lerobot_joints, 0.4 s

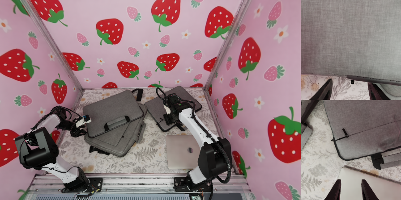R joints 19 90 77 -60 1 0, 327 -199 150, 29 9 -95, 32 -95 1, 35. L joints 26 100 67 -54 23 84, 313 383 63, 21 -34 -92, -86 -52 -1, 57. Camera -92 -88 879, 63 1 -78, 0 -100 -2
{"right_j1.pos": 19.1, "right_j2.pos": 89.6, "right_j3.pos": 76.8, "right_j4.pos": -60.0, "right_j5.pos": 0.8, "right_j6.pos": -0.2, "right_grip.pos": 38, "left_j1.pos": 25.5, "left_j2.pos": 99.7, "left_j3.pos": 67.2, "left_j4.pos": -54.5, "left_j5.pos": 22.8, "left_j6.pos": 83.7, "left_grip.pos": 62}

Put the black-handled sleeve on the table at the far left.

{"right_j1.pos": 19.1, "right_j2.pos": 89.6, "right_j3.pos": 76.8, "right_j4.pos": -60.0, "right_j5.pos": 0.8, "right_j6.pos": -0.2, "right_grip.pos": 39, "left_j1.pos": 34.5, "left_j2.pos": 103.3, "left_j3.pos": 78.7, "left_j4.pos": -68.5, "left_j5.pos": 25.9, "left_j6.pos": 89.2, "left_grip.pos": 63}
